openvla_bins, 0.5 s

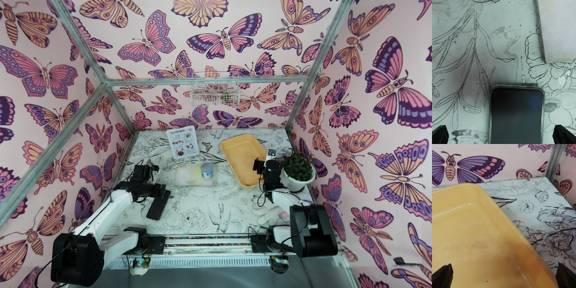R 278 92 896, 17 -47 87, 98 12 -13, 91. L -317 239 859, 6 27 96, 98 15 -10, 91. Camera 891, -2 -63 -77

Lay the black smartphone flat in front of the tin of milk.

128 128 128 128 128 128 255 132 145 122 103 131 133 255
